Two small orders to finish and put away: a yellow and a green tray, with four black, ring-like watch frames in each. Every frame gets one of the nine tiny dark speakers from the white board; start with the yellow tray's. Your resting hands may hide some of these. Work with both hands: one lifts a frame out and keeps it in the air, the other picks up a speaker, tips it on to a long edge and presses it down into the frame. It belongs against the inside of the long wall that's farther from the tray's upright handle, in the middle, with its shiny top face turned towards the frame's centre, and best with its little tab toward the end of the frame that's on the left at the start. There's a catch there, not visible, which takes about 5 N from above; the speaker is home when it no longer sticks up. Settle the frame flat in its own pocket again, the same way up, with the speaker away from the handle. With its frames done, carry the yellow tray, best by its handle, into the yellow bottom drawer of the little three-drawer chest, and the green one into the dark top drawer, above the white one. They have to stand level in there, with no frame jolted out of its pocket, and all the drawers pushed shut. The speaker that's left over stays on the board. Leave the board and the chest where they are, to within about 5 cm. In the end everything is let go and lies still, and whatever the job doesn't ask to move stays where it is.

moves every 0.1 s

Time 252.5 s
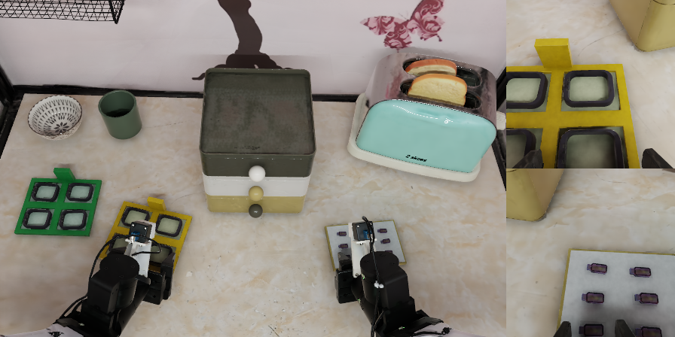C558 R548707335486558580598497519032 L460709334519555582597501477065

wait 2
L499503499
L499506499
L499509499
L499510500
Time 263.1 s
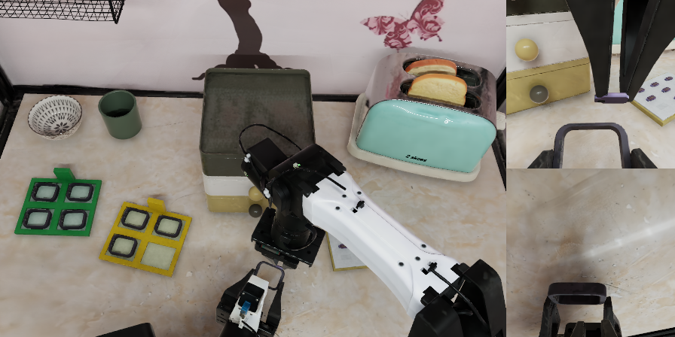C558 R514686323494599489593501462013 L512698319540512591592501460049

R495505490496501499490
R497506493497501498490
R497507495497501498490
R496509496497501498490
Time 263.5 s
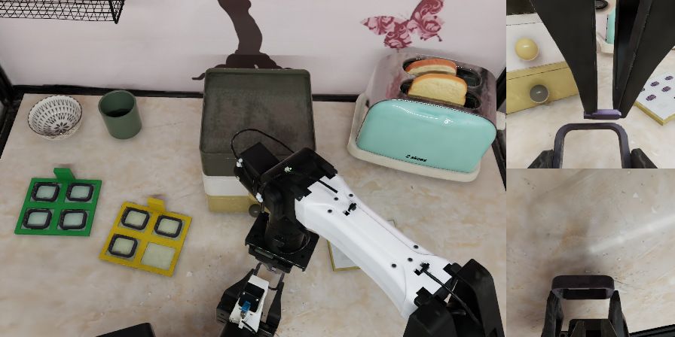C558 R512687322494599487592501462013 L512698319540513591592502460049

R495509497
R497506498
R498504498
R500502499
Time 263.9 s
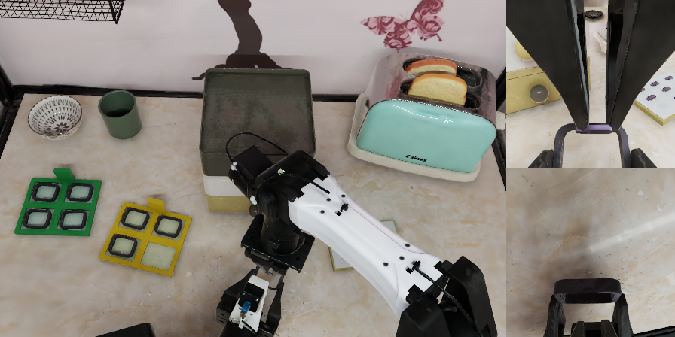C558 R511688321495599487592500461013 L512698319540513591592502460049

R500502498
R501502498
R501502498
R501502498
R501502498
R501501499
hold
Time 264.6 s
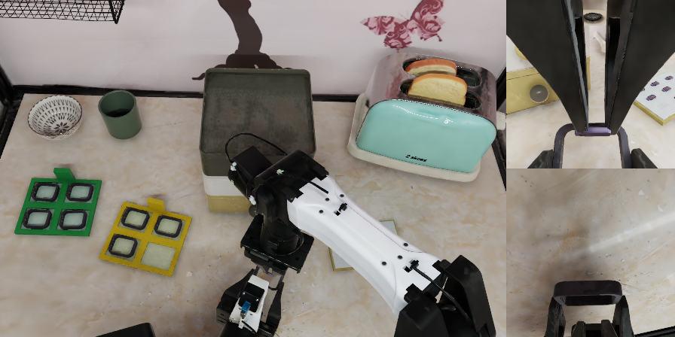C558 R511689321495599486592499461013 L512698319540513591592502460049

hold
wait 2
R499503498
R497507497
R496510495
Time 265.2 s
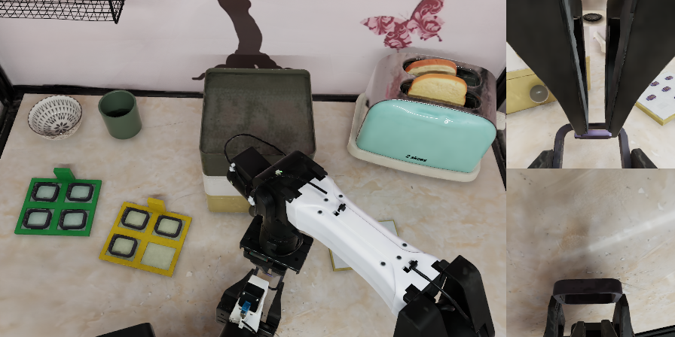C558 R511689321495599486592499461013 L512698319540513591592502460049

R496512495
R497512496
R498511498
R498512499
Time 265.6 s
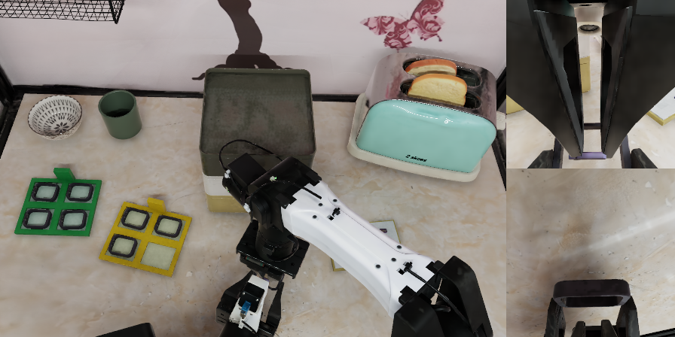C558 R510691320496599486592499461013 L512698319540513591592502460049

R499514499
R499513500
R500511501
R500509500
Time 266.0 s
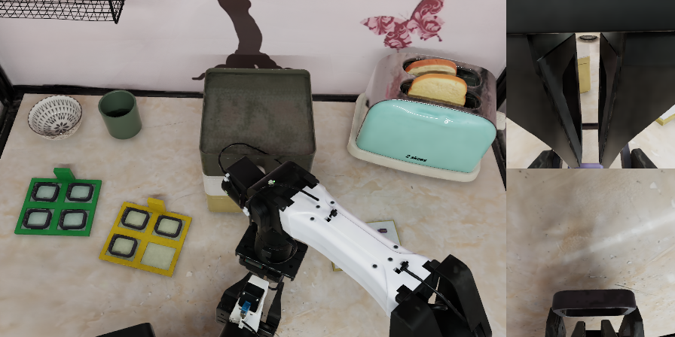C558 R509693320496599486592499461013 L512698319540513591592502460049

R501507500
R501506499
R501506499
R501506499
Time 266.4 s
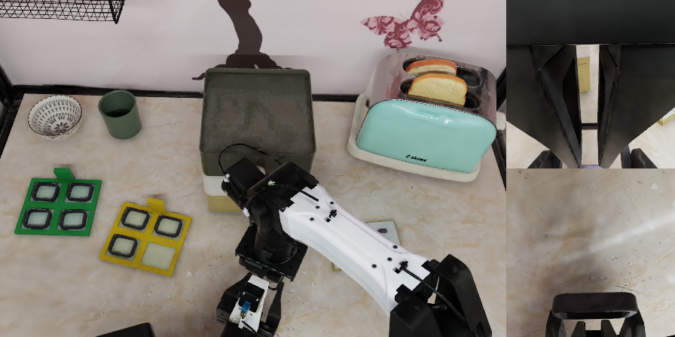C558 R509694320496599486592499461013 L512698319540513591592502460049

R501505499
R501503500
hold
hold
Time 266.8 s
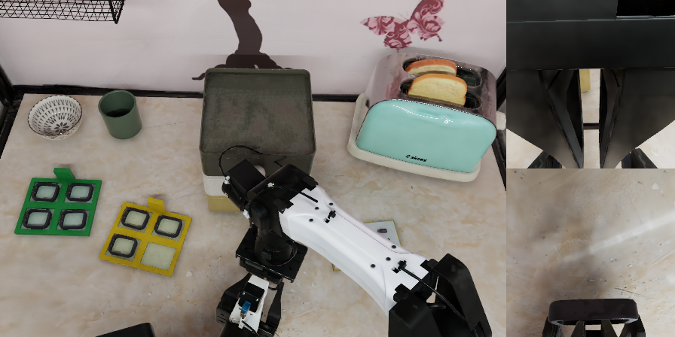C558 R509695320496599486592499461013 L512698319540513591592502460049

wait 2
R501501500
R501501501
R501502501
R501502502
R501503502
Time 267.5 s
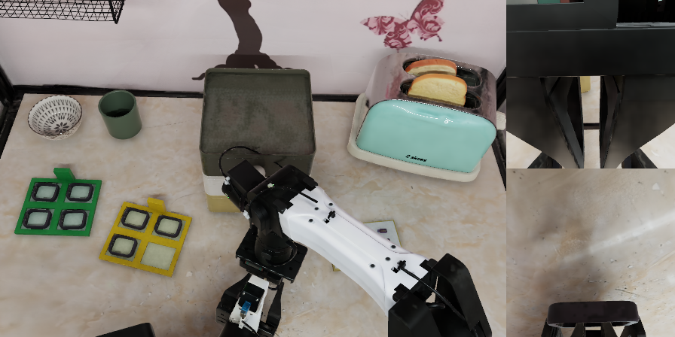C558 R509695320496599486592499461013 L512698319540513591592502460049

R501503502
R501503502
R501503502
R501503502
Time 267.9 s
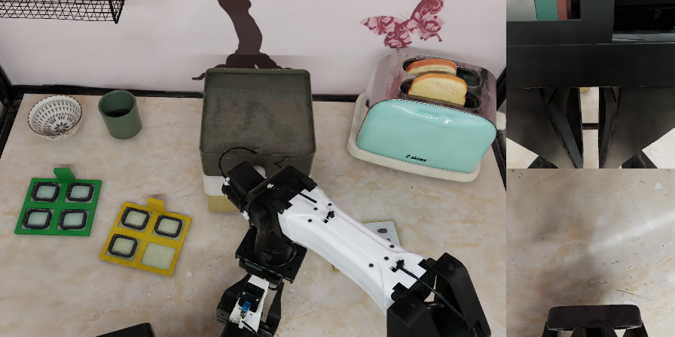C558 R509696319495599486592499461013 L512698319540513591592502460049

R501503502
R501504503
R501504504
R501504504
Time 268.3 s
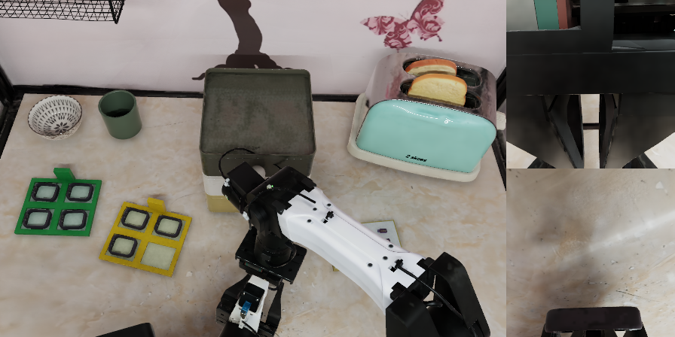C558 R509696319496599485592498461013 L512698319540513591592502460049

R502505505
R502507506
R503509506 L500498500
R503508506 L500497500
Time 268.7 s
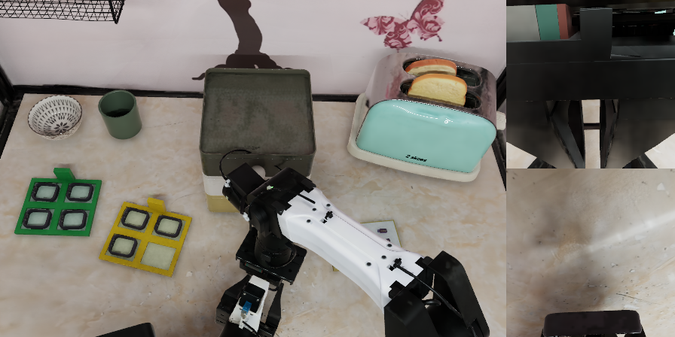C558 R509698320495599485592498461013 L512699319540514591592503460049

R503509507 L500495500
R502509507501498501490 L500493499
R503510507 L500492499
R503511508 L500490499501500497490
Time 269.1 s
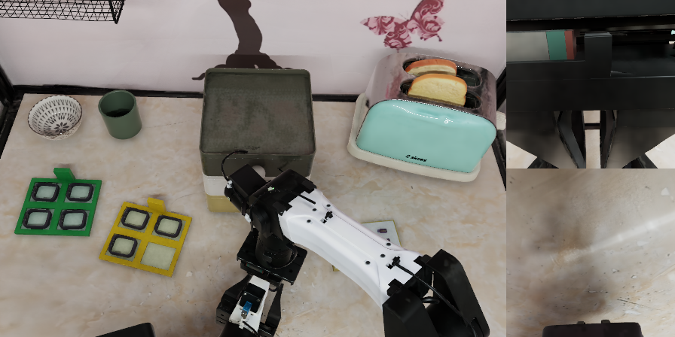C558 R509699320495599485592499461013 L512700319539515591591503460049

R503511509 L500488499501500497490
R504511509 L500486499502500496490
R504513510 L500483499502500495490
R505514511 L500480499502500494490
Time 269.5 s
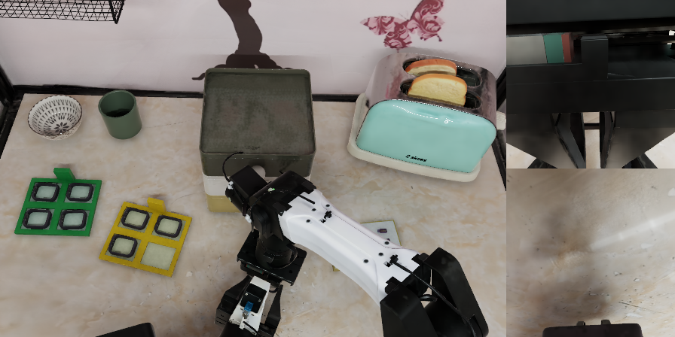C558 R509701320494598484592500462013 L512701318539516591591505460049

R506514512503499500490 L500479498503500494490
R507515513503499499490 L501475498503500493490
R508516515504499499490 L501472498504500492490
R509515516504499498490 L501469499504500490490
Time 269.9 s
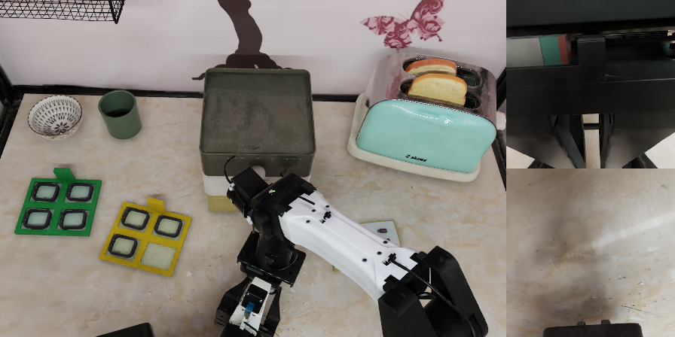C558 R509703320491598482593501462013 L511703318539519590591507459049

R510517516504500497490 L501467498505500490490
R511518518504500497490 L501464498505499489490
R512519518505500497490 L502462498505499488490
R513521520505500496490 L502460499506499487490
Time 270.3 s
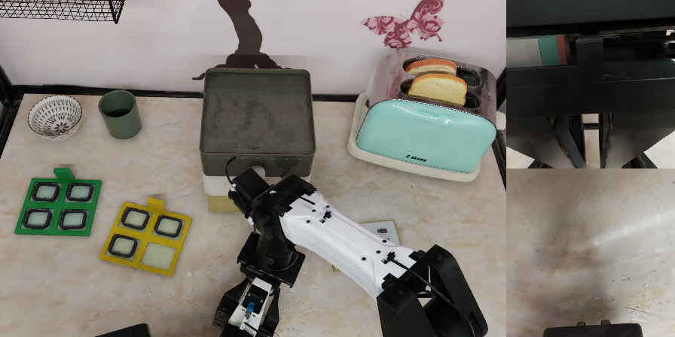C558 R508704319489598481593503462013 L511704318538521590591509459049

R514523521506500495490 L503457498506499486490
R515522522506500495490 L503454499507499485490
R516521523507500494490 L503454499507499484490
R500500500500500500490 L500500500500500500490
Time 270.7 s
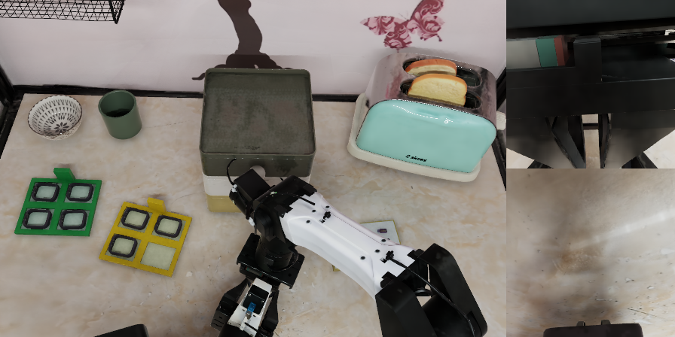C558 R508704319487597480593504463013 L510705318538523590590511459049

hold
L500498500
R501501503 L501497500
R501501503501500500514 L501497500
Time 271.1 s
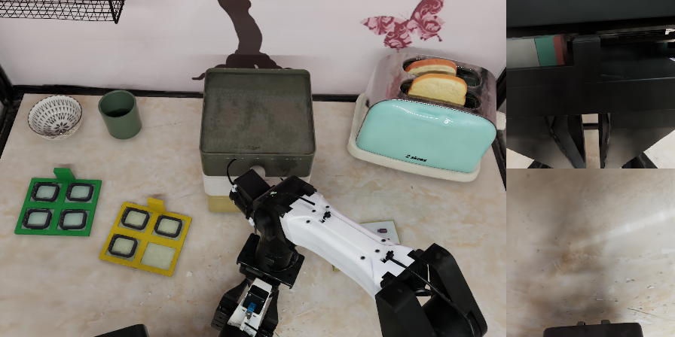C558 R508704319487597479593504462014 L510705318538524590590511459049

R500501503501500500506 L501497500
R500500503501500500507 L501497500
R500498502 L501497500
R501493502 L500499500
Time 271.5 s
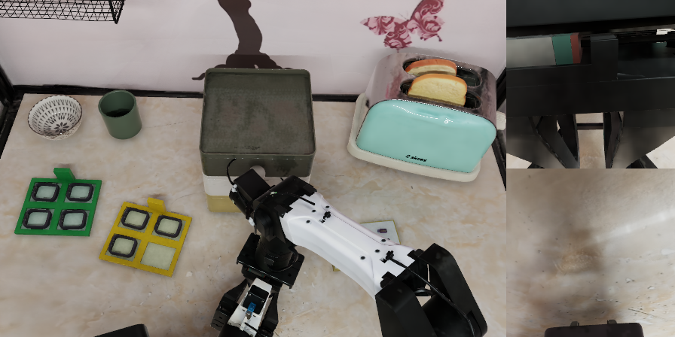C558 R508704319487597480593504462021 L510705318538524589590511459049

R502488503 L500502499
R504479504 L500504499
R505471505 L500507499
R508463507 L499510498
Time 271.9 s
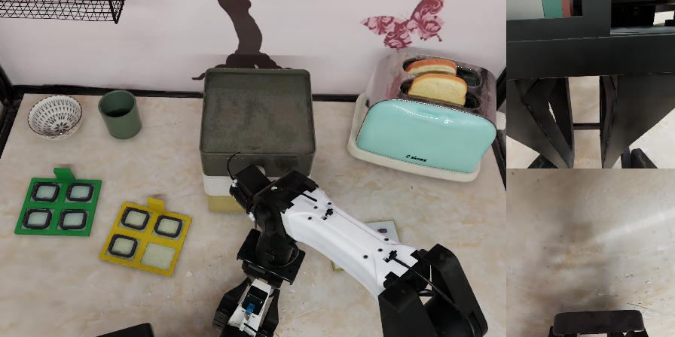C558 R508701320487597480592504462021 L511705318539521590591509459049

R511458506 L498511498
R518463506506497499500 L491508500498499502490
R525470505511494498500 L484504503497498502490
R532477504518492496500 L474502506494497502490
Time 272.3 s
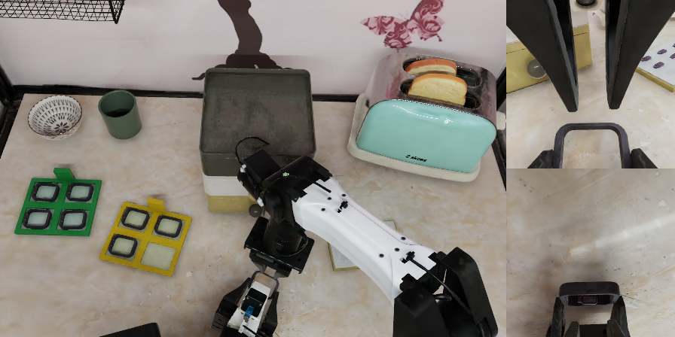C558 R512695323489598485593504464021 L509707317538522590591510459049

R534481508523490496500 L466499508493496502490
R533485514526490497500 L462495511492495501490
R531487520528490498500 L461497510491496502490
R531488523529490498500 L460502508489496503490
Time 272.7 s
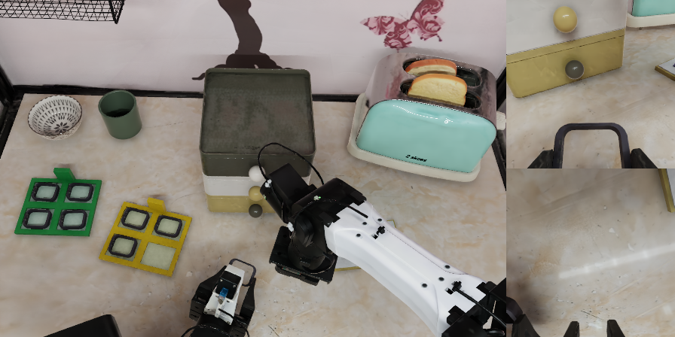C558 R523694322495600503596506473021 L499702322533526591593506464049

R530488524530489497500 L458505507488496504490
R529487526531489497500 L457506506487497504490
R528487527532489497500 L456508506486497504490
R528487528532489498500 L456509505486497504490
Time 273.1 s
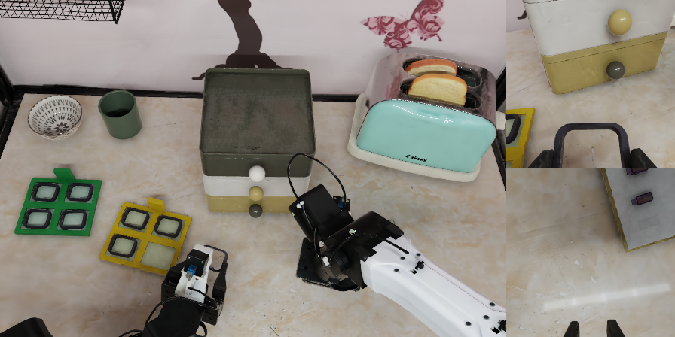C558 R534695323499597526599506484021 L486699327528532591595503470049

R527486529532489498500 L458510504485497504490
R526485531533489498507 L458512502485498504490
R525484532534488498507 L458513501484498504490
R526484532534488497506 L461515499484498504490
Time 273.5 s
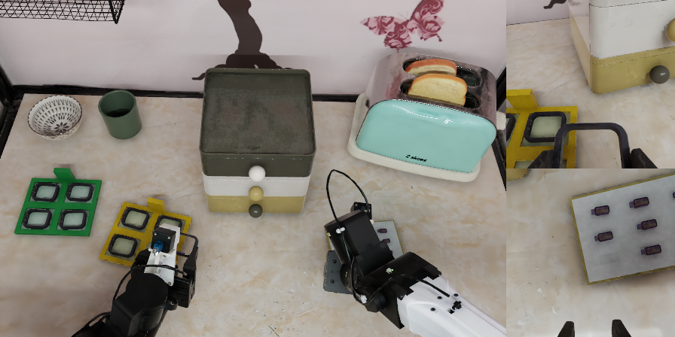C558 R545698326498588547600504495028 L472696332522539590597500476049

R526482533534488497500 L465516498484499504490
R524480534535488497505 L470517497485500504490
R522479534535488498500 L474515499487500503490
R516481531533488498500 L483517499491501503490
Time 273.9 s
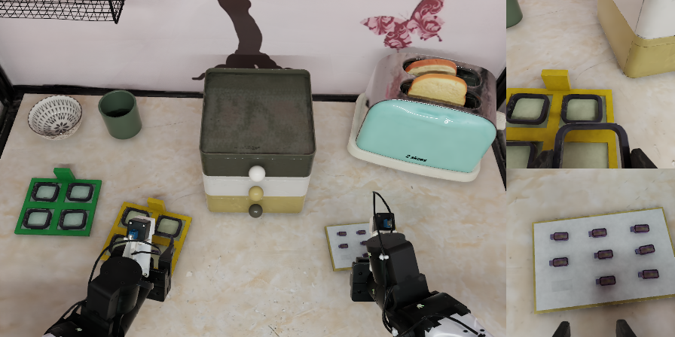C558 R557703329498576565600499503033 L462699333517549586598500480049

R510481530531488499500 L491518499494502502490
R500477526525490501500 L497515498496502502490
R495480524520492502500 L497515498496502501490
R492484521515494502500 L497512498
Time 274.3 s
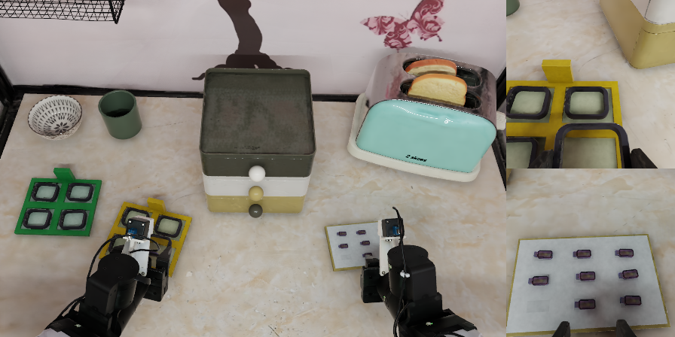C558 R560704333495565576599496509033 L461702334518552584598500479049

R494491516511496502500 L496512498
R496493512509497502500 L496513497
R496491510509498503500 L496512496
R496491510508498503500 L496512496
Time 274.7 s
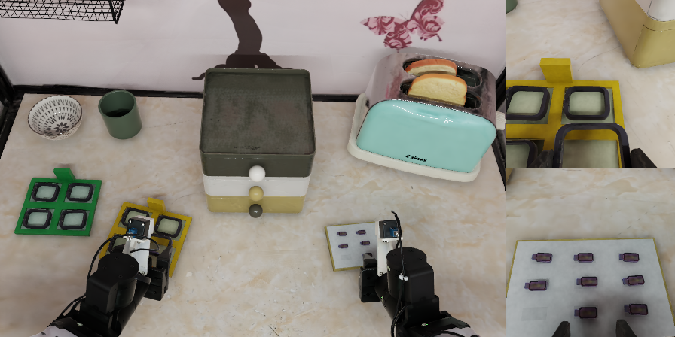C558 R560707334494563578599496511033 L461704334519551584598499479049

R496493509507498503500 L496512496
R496494509507498502500 L496513495
R496494509507498502500 L495513495
R496491509507498502500 L495511495
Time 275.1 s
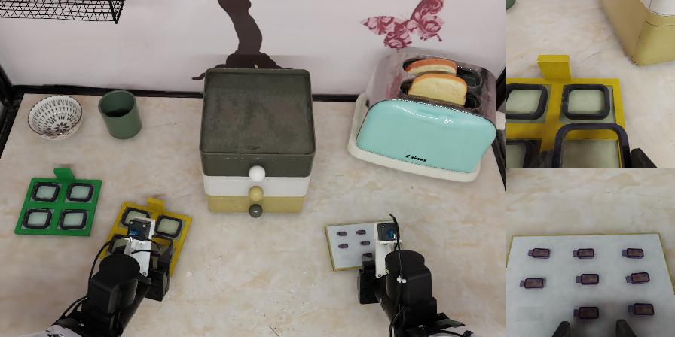C558 R560709334494563578599496511033 L461706335519551584598499479049

R496487509507498502500 L495509495
R496485508507498502500 L496508495
R496486508506498502500 L495509494
R496487507506498502500 L496508495
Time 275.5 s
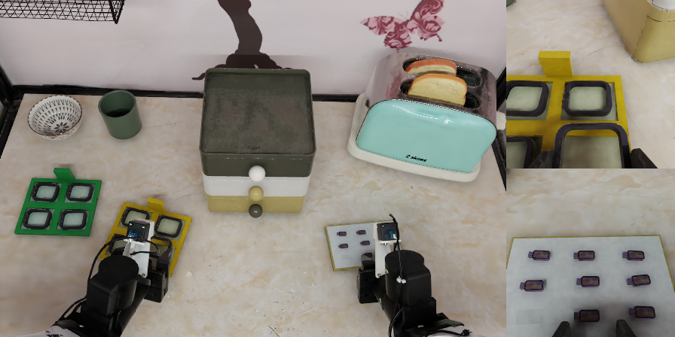C558 R560709334494562578599496511033 L460707334519552583598499479049

R496487507506498502500 L497506496
R497488506506499502500 L499503498
R498490505504499502500 L500503498
R499493503 L500502499
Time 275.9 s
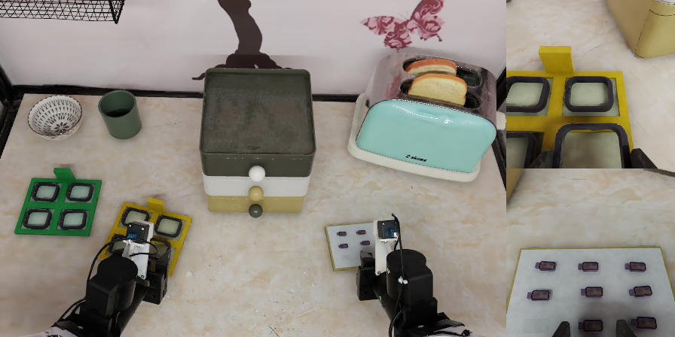C558 R559707336492559580599497512033 L460707334519552583598499478049

R500495502 L499502499
R500497501 L499502499
L500502499
hold
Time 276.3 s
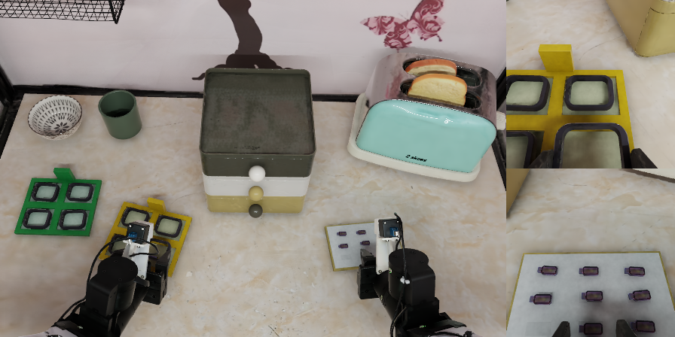C558 R559706336491558581599498512033 L460707333519553583598500478049

hold
hold
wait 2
R500503501 L500503500
R500506502 L500506500
